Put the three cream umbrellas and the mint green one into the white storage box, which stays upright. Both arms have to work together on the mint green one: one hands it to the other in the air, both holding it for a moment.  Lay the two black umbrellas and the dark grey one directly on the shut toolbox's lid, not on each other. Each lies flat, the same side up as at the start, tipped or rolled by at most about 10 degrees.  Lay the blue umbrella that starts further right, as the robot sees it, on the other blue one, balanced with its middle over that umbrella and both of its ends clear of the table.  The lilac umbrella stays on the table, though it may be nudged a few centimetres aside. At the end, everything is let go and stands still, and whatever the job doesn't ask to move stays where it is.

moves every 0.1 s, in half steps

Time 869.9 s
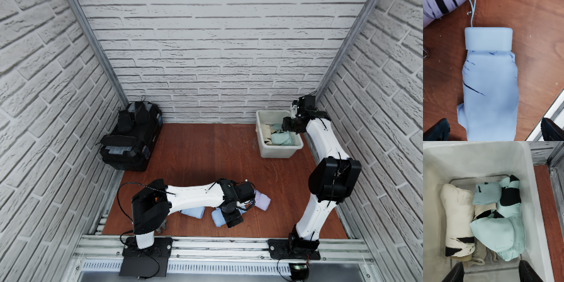C551 R597663404507581558599501488053 L516702309509600503539499408089

L503578508
L507566510
L510542510502498493500
L507530510501498494500
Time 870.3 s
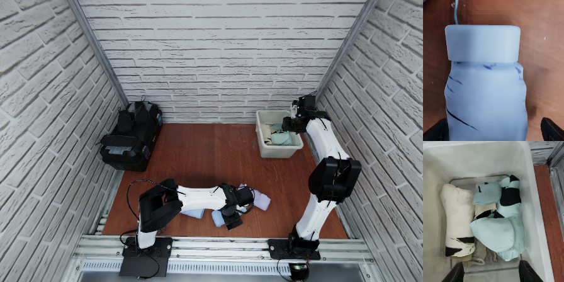C551 R597663404507581558599501488053 L517711309509600503539499408089

L500518507
L496514505
L492512503
L490514503
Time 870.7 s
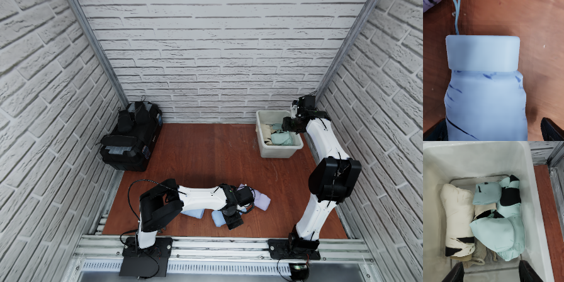C551 R597663404507581558599501488053 L518711309511599503539499408089

L490514503
L490514503
L491512502498500501460
L494506499500500500460
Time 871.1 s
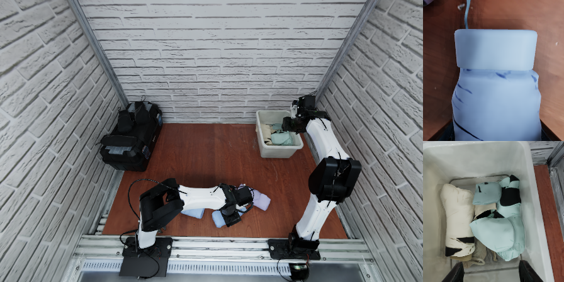C551 R597663404507581558599501488053 L517712310510599504540500409066

L499502496500502500460
L499502496500502500460
L498500497500502500460
L499500498500502500460
